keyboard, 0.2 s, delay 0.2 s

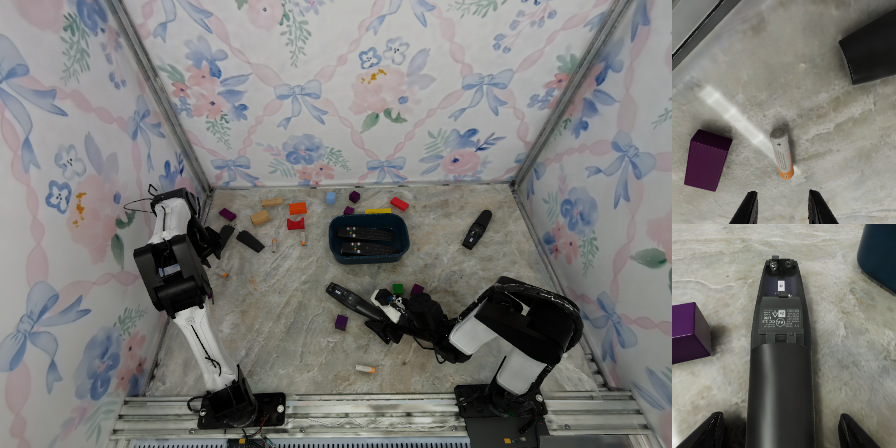R 91 868 344, -72 51 47, 54 0 84, 65. L -387 815 493, 7 100 -5, 62 0 78, 32. Camera 882, -2 80 61, 100 2 0

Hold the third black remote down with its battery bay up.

R> x1 L> x1
